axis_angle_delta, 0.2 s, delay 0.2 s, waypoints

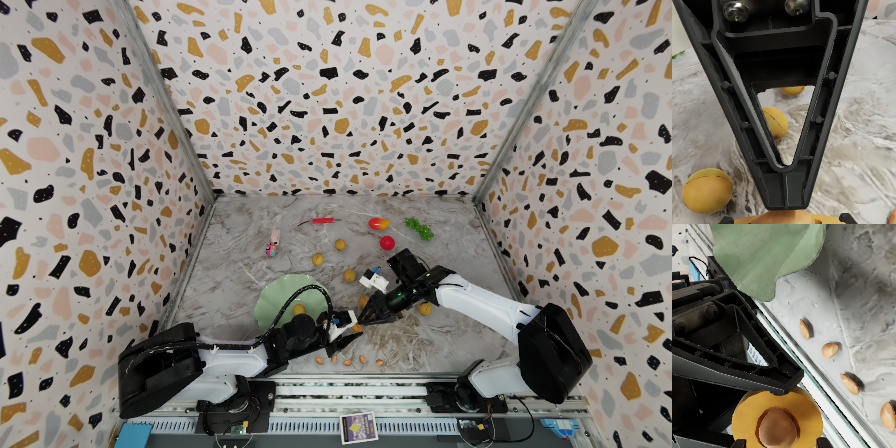R 156 -32 135, -28 77 -57, 21 -53 -82, 29. L 147 -4 117, 38 -88 -28, -92 -37 -10, 45. Camera -137 54 876, 65 -1 -76, 0 -100 1

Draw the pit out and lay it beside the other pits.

right position: -0.4 1.5 -1.1; rotation: -0.76 -0.30 -0.58 0.4; gripper: 2.8
left position: 0.0 0.0 0.0; rotation: -0.37 0.00 -0.93 0.4; gripper: 4.3
